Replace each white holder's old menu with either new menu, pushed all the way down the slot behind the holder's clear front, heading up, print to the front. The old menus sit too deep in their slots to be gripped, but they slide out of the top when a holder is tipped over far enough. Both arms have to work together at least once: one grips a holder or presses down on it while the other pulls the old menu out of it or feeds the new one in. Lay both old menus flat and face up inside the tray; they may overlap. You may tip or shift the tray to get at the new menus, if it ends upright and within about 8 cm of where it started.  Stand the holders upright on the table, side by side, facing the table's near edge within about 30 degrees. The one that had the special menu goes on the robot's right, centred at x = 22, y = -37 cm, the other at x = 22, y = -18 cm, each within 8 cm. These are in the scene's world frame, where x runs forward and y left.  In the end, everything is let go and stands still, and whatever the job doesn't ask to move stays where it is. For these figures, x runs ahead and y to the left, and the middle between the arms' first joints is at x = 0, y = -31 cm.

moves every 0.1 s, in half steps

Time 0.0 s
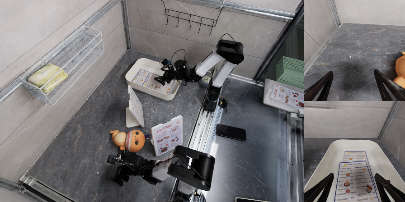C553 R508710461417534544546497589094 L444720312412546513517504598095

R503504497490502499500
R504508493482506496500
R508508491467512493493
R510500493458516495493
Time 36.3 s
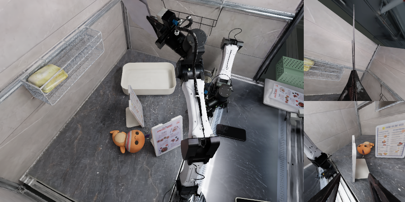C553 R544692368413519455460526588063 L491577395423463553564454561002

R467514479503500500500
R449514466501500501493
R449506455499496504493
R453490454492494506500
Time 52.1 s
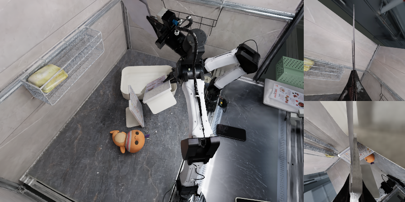C553 R516697429413529460547574451014 L491577395423463553564454561002

R489464509513500518490
R487466510511500517490
R489468509510500516490
R489474509507502513490
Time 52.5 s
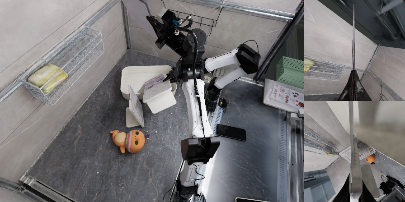C553 R515695429412526461544577454014 L491577395423463553564454561002

R493480507506502508490
R494484506504502507490
R496490504
R496494504
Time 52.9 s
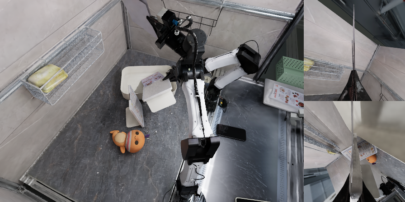C553 R515693430411524461541580455014 L491577395423463553564454561002

R497498503
hold
hold
R500504503
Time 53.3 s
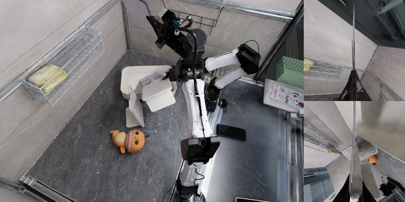C553 R514693430411524462540580456014 L491577395423463553564454561002

hold
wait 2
R500506506497500500490
R501508513497502503490
R503510520496506507490
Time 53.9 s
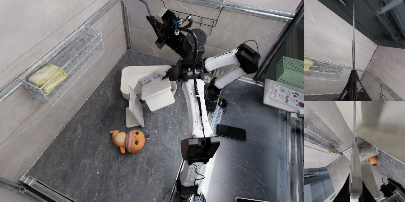C553 R514692432410523463538581455014 L491577395423463553564454561002

R507514524496506510490
R510522518493504510490
R510526516493504507490
R509520508494504503490
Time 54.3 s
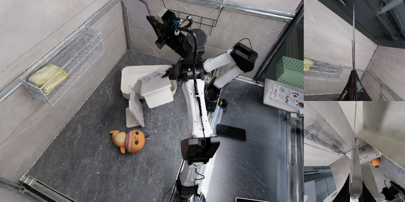C553 R514693435408517466532582453014 L491577395423463553564454561002

R508514503
R508510494
R510508487
R510504479
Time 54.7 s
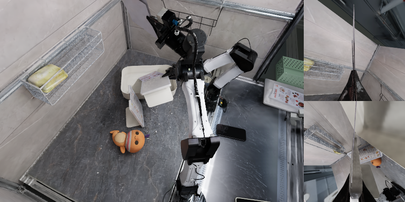C553 R514692435407515466530583453014 L491577395423463553564454561002

R511502472
R511506466494502494490
R510514467493502490490
R510522476491504489490
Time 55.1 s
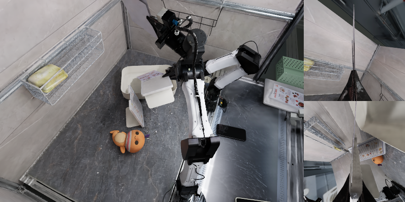C553 R514687430407512465528585455014 L491577395423463553564454561002

R508524483491506486490
R507526490493506487490
R507528496493506487490
R507528499494506489490
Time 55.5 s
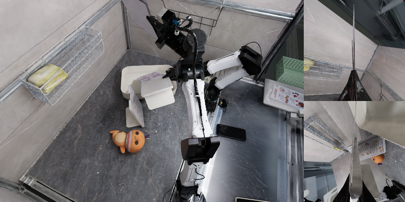C553 R514687428407513465529584454014 L491577395423463553564454561002

R507528501494506489490
R507524499494504492490
R507524499494502492490
R507522499496502493490
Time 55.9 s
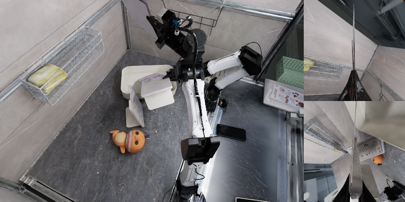C553 R514689428407515466530583452014 L491577395423463553564454561002

R504514499
R503506500
hold
hold
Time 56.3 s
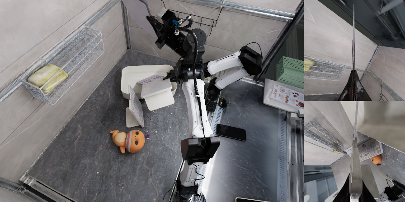C553 R515690428407516467531582451014 L491577395423463553564454561002

hold
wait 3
R507504501501504501490
R511508506504508501490
R518514510506516503490
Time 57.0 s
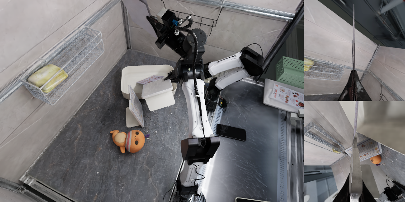C553 R517692428406516469530582451014 L491577395423463553564454561002

R521516515510522504490
R517520514508522503490
R511520514507518504490
R503518514506512503490
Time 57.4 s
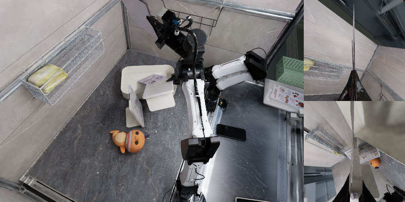C553 R520696429404517477527583451014 L491577395423463553564454561002

R499514513504508504490
R493502510506506506490
R492498509504504507490
R494496509503504506490
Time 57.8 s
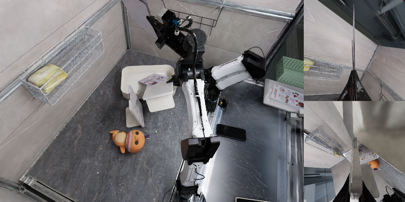C553 R520698429404517478526583451014 L491577395423463553564454561002

R496494507503504506490
R496490501503504506490
R496488496503504506490
R493484487
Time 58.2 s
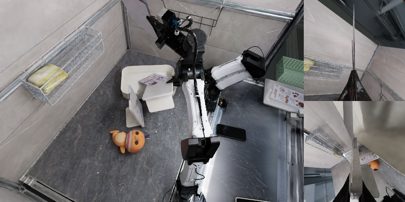C553 R520699429404517479525584452014 L491577395423463553564454561002

R493480484
R494484492
R494486497
R494486497
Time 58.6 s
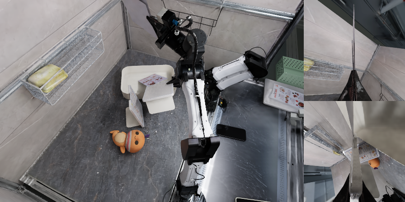C553 R520697425404516478525584452014 L491577395423463553564454561002

R493484493
R493482496
R492480497
R489476497
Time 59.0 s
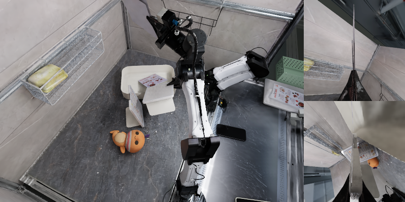C553 R520698423404517478526584452014 L491577395423463553564454561002

R489474500501504504490
R489474503503504506490
R489470509501504507490
R487466507503504508490
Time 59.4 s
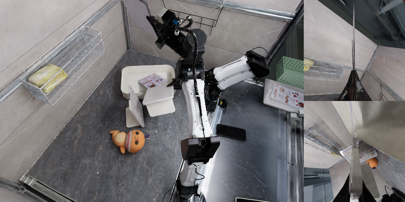C553 R520699422404519478528583452014 L491577395423463553564454561002

R487466507501502510490
R487466507501502510490
R489468506503502508490
R492476503501502507490
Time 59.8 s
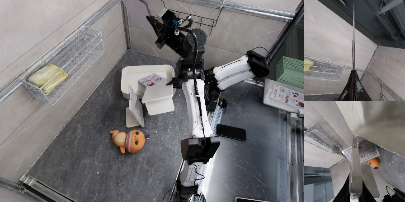C553 R520696423404517479526584452014 L491577395423463553564454561002

R494486503
R499496501
hold
hold
R497500500
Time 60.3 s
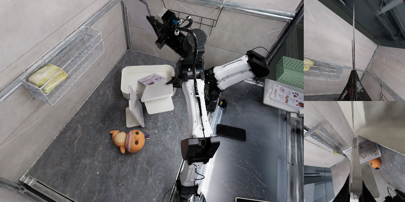C553 R519695423403516480524584452014 L491577395423463553564454561002

R494502500501500504490
R493506501501500507490
R490506501503502508490
R492508503503502508490
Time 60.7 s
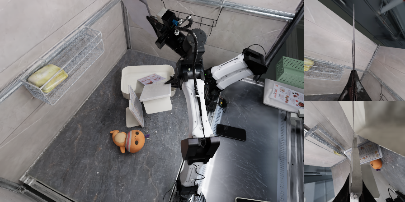C553 R517695424403515480523585452014 L491577395423463553564454561002

R493512501503502508490
R496516501503502508490
R496516501503502508490
R499512501501502510490
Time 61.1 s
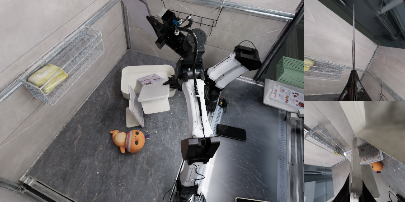C553 R514697424403513481520586453014 L491577395423463553564454561002

R500506500501502510490
R504502499501500510490
R507500499501500507490
R510502499
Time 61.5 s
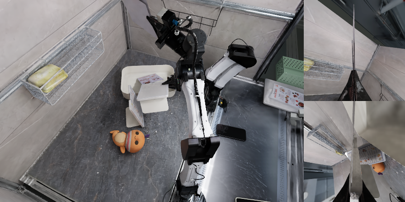C553 R513697425402508482516587454014 L491577395423463553564454561002

R513508499
R513514499
R513516499
R511514497
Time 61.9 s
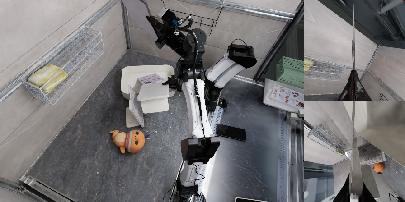C553 R514697424402508482516587454014 L491577395423463553564454561002

R506508497
hold
hold
hold
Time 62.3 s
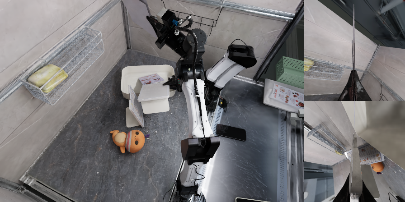C553 R514698424402509482516587454014 L491577395423463553564454561002

hold
hold
R501500496
R500498492
R500496486
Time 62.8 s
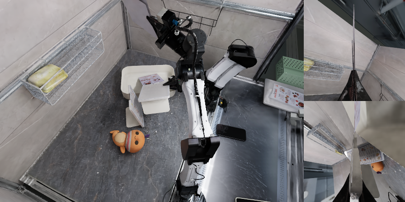C553 R515697423402508481516587454014 L491577395423463553564454561002

R500496483
R500500483
R499504484500504494490
R499512493500506492490
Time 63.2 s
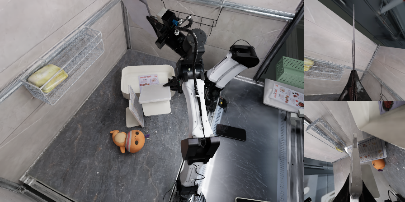C553 R515695419402505479514588455014 L491577395423463553564454561002

R497514497499506490490
R496512499499506490490
R496508493499506493490
R496504496499504493490
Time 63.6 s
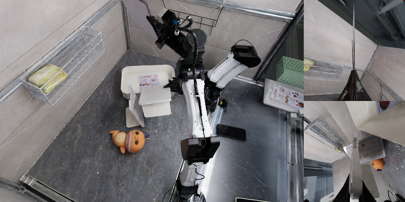C553 R515696417402507479516588455014 L491577395423463553564454561002

R494500494499504496490
R493498496499506496490
R493498496499504496490
R493498501499504496490
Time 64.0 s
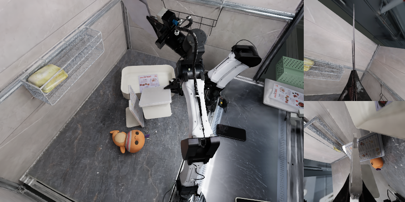C553 R515696415402508479516588455014 L491577395423463553564454561002

R492496506497506497490
R492496506
R492494506
R493496504
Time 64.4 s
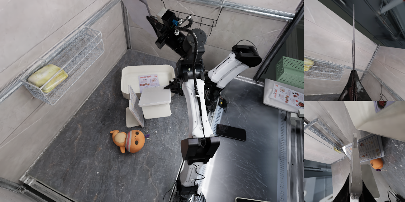C553 R515696416402509481517588455014 L491577395423463553564454561002

R492494503
R493490501
R494490500
R497494500
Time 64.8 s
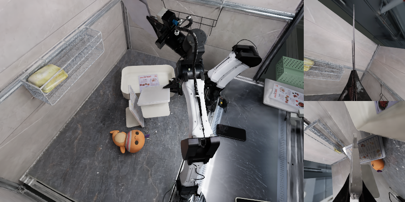C553 R514695416402509482516588455014 L491577395423463553564454561002

hold
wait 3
R503492500506494503490
R504486504514490506490
R510476504527482510490
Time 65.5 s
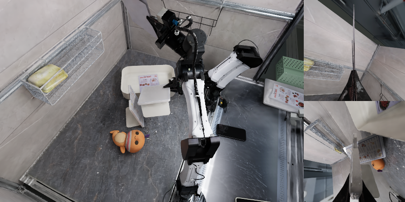C553 R515694417402508482515588455014 L491577395423463553564454561002

R511470503540476514490
R517474494551470517490
R521480487559466517490
R525490480562466517490
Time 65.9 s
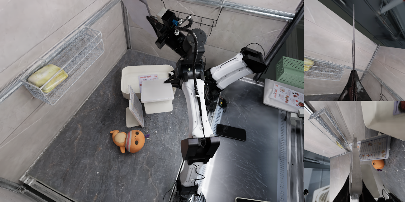C553 R516687420403502474510595470014 L491577395423463553564454561002

R527492479565466517490
R528494477565468517490
R528494477565470517490
R528498477564470518490
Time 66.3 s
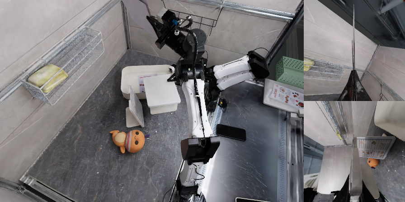C553 R520682419407500463502600495014 L491577395423463553564454561002

R528504477562472517490
R528510480562472517490
R530512479562474517490
R530512479561474518490
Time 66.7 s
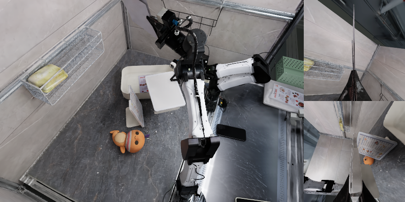C553 R524679417411501454491598519014 L491577395423463553564454561002

R528514477559474520490
R528518477559474520490
R527520479559474520490
R527522479558474521490
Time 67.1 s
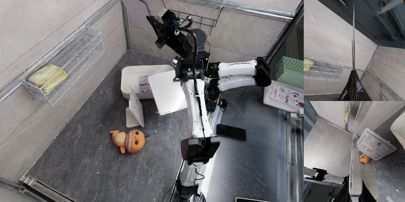C553 R527678415416503446478589540014 L491577395423463553564454561002

R528524480558474521490
R527528479557474522490
R527530479557472522490
R525532480555472524490
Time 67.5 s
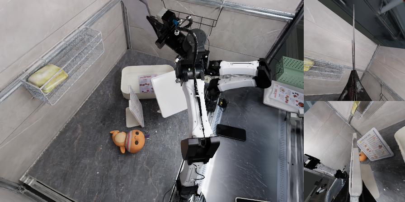C553 R530677413420507440464574557014 L491577395423463553564454561002

R524534482554472525490
R524538482554470525490
R521542482552468527490
R518548484552466527490
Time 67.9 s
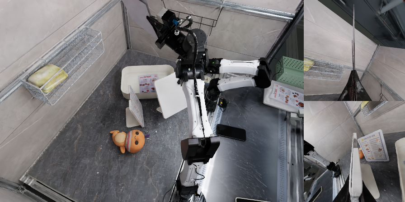C553 R531679412425512435450554568014 L491577395423463553564454561002

R517554486551466528490
R518558487548466528490
R518560487545464528490
R520560486533470521490
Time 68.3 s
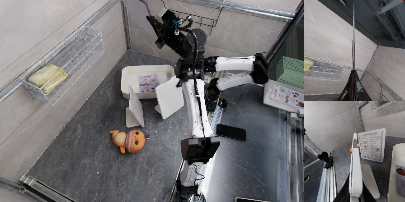C553 R530685413429519433441536572014 L491577395423463553564454561002

R523556483520474517490
R524544482510478513490
R525544480504480510490
R525546480500482506490
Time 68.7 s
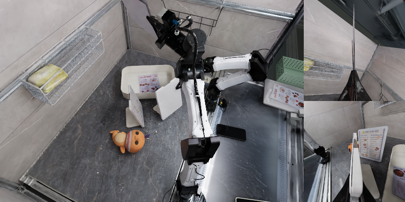C553 R530690414431522432437527573014 L491577395423463553564454561002

R525544480500482506490
R525542480500482506490
R524534482500482506490
R524534482499482504490
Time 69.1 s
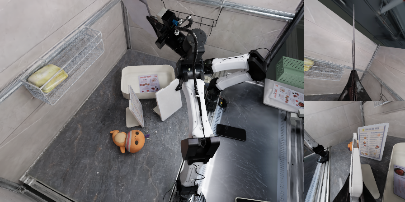C553 R530693414431523432437527573014 L491577395423463553564454561002

R525536480499484504490
R527538479499484504490
R527534479499484504490
R525528480497484503490
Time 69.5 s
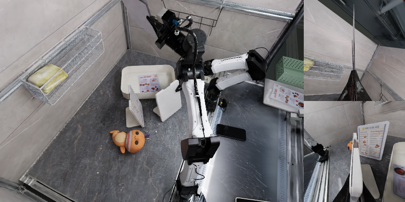C553 R530695414430522432436525573014 L491577395423463553564454561002

R524524482497484503490
R525524480497484500490
R527526479497484500490
R528526480497484500490
